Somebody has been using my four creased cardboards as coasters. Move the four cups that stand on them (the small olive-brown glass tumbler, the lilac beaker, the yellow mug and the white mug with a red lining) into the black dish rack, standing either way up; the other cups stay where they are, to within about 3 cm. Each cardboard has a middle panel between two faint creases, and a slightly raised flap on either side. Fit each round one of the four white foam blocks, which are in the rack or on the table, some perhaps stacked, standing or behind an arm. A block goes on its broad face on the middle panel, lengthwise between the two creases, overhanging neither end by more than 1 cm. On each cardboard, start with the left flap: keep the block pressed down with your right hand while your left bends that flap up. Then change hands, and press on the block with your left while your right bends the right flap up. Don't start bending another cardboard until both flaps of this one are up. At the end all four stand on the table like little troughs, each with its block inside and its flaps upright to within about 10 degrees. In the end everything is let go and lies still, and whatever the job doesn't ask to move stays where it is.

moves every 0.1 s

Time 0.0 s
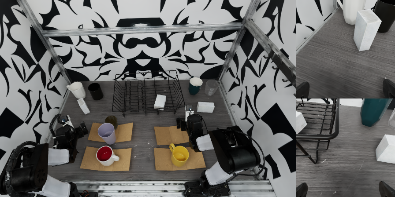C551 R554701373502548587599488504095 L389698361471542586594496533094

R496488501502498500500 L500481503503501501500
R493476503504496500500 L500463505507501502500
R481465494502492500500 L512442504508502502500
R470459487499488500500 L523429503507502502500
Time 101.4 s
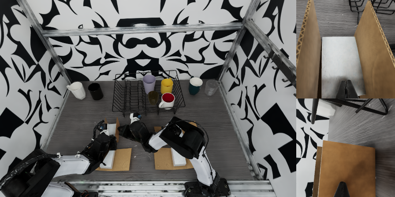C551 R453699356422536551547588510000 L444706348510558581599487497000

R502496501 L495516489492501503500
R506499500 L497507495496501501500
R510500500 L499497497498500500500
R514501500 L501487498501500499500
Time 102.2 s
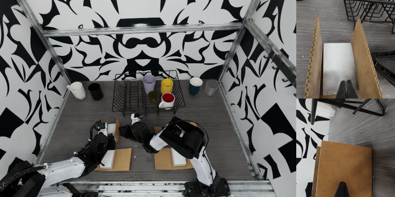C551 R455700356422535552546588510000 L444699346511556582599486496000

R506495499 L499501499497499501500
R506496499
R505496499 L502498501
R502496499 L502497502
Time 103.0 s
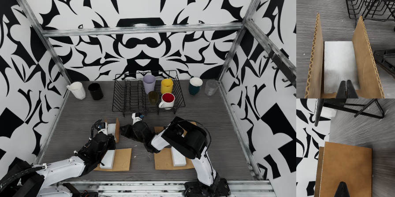C551 R456698356421535551546588511000 L444700346510558581599486497000

hold
hold
L502485498502500498500
L504470497504500497500
L504465494502502495500
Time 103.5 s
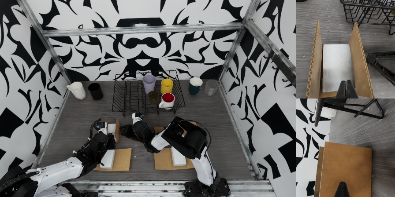C551 R456698356421535551546588511000 L445694346513555583599483496000

L502470492497504495500
R502492500502500502500 L496483487488510494500
R505483499505499505500 L493491484480515492500
R508478483509491500500 L488493481475520489500
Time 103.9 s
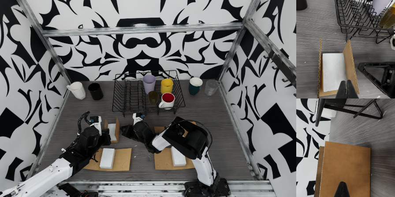C551 R458698355421534551546588512000 L442682345521557580596474493000

R508474467512484494500 L490495476472525488500
R499477453514477488500 L489500470468530485500
R491486445515473483500 L490503464465534482500
R473506437514468475500 L488509460465535479500
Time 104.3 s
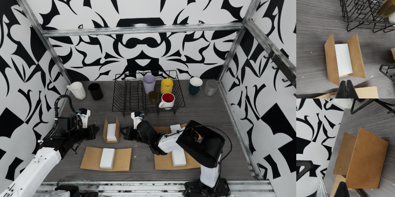C551 R459686344415532541547581535000 L431679344540572557591459489000

R461524431512464467500 L489512455468534477500
R454535434511464463500 L479521448477529477500
R454539438511465462500 L470526446486525478500
R470549451507471463500 L462535447492521480500
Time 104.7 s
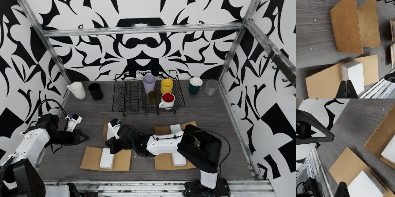C551 R441686325415550517548560564000 L417689333560575528580441487000

R487556461504477465500 L461539453497519481500
R503553476501486473500 L469540461500518484500
R507545486500492482500 L476541468502517486500
R507533492499496489500 L492533478504514491500
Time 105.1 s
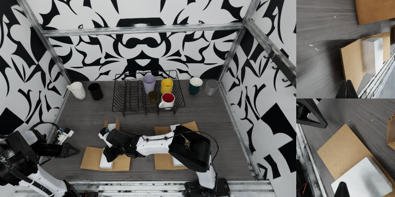C551 R440697319426567508550547573000 L403705323572568515569430482000

R503523494499497493500 L502527485503510493500
R501517495498498494500 L507513491503507495500
R501517495498499495500 L509506492501503495500
R500516495498499495500 L510501491499501494500
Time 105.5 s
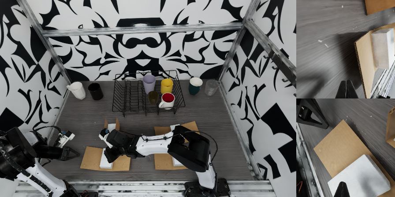C551 R441698318427568507550546574000 L402710322572568513568432474000

R500515495498499496500 L511498491498500493500
R499513496498499496500 L512498491498500493500
R498507496 L512498490498500493500
R497500497 L511497492498499493500
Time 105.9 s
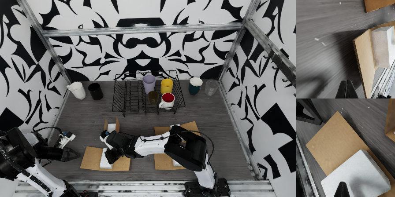C551 R441702318430572506552545573000 L403711320573567511567431473000

R497497498 L508496495498499494500
R499498499 L505496498499499495500
L503496499499499497500
L501497500
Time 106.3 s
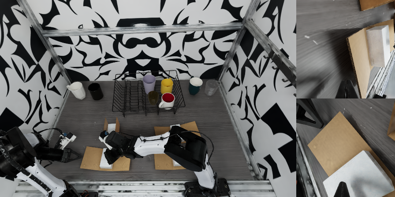C551 R441702317430571505551545573000 L405710319576564511564428474000

hold
hold
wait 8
R500506500 L498508501
R500513499 L497516500500499502500
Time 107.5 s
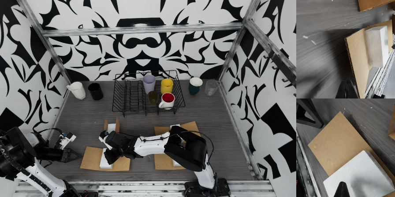C551 R441702317430571505551545573000 L405710319577563511564427475000

R504520498499500497500 L498520500
R509528496498500494500 L498520500
R513531495497500491500 L506515498
R516532494497501490500 L513511497
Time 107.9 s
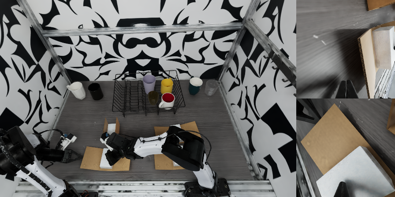C551 R442706317432573505552544573000 L405714319576564512565428476000

R515528495497501491500 L521508496
R515527495497501491500 L524504499
R516528495497501491500 L522489502503500498500
R516529495497501490500 L518477504504499495500
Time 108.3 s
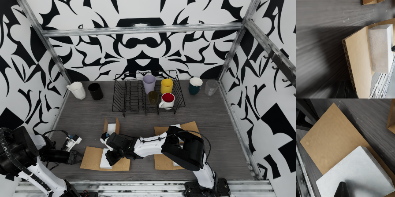C551 R442706317432573505552544573000 L411714318577563510564427476000

R517530495497501490500 L519469503504498493500
R517530495497501489500 L524466499502499490500
R518531494497501489500 L530468497501499489500
R518532494496501489500 L536471495499500488500
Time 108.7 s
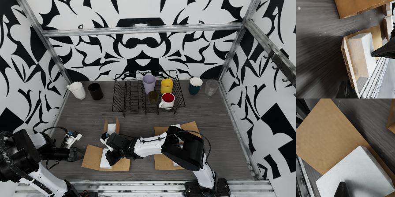C551 R442706317432573505552544573000 L417705320580558513559424473000

R519533494496501488500 L538477494499499488500
R519533494496501488500 L537481495499499489500
R519532494496501488500 L532487496500498490500
R518531494496501489500 L527490498500498491500
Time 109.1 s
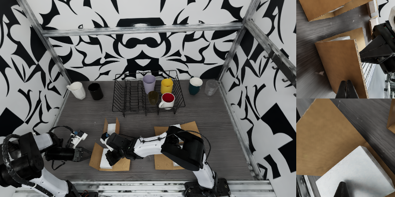C551 R442706317432573505552544573000 L427700318586550512551418473000

R518530494497501489500 L517495501501498494500
R517528494497501490500 L510497502502498496500
R517527494497500490500 L505499503503498498500
R516526494497500490500 L504500501
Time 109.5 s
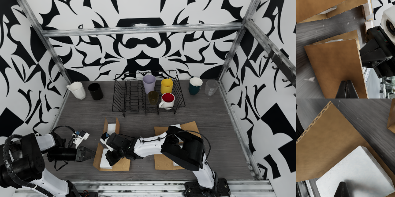C551 R442707317432573504552544573000 L430699318588546513548416475000

R515525494497500491500 L503500501
R515525495497500491500 L503500500
R514524495497500491500
R514523495497500492500
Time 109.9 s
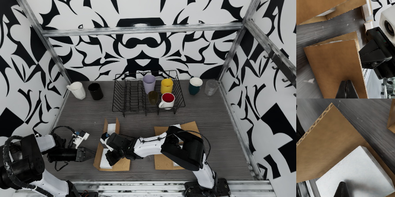C551 R442707317432573504552544573000 L430698318588546514548416474000

R508513497498500495500 L498501501
R503504499500500499500 L494501501
R500494500500500501500 L490501501
R496483501501500503500 L487501500
